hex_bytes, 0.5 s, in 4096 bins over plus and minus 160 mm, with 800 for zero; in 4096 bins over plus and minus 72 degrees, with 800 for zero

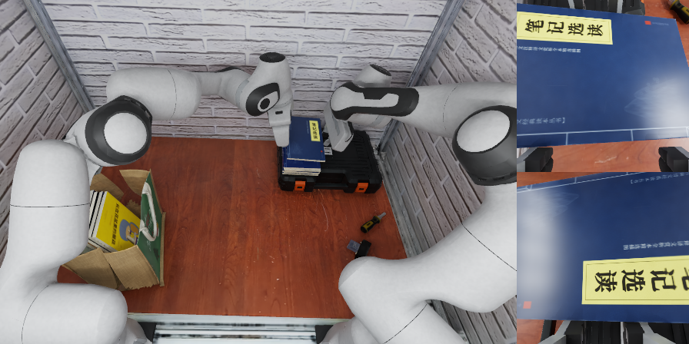R 253 701 728, -36 93 -1, -1 1 100, 26. L 103 678 722, 19 98 0, -2 0 -100, 77. Camera 891, 2 78 63, 100 -3 0

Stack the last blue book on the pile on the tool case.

7D27FF851805802802ABE7F27F68557F8806803008
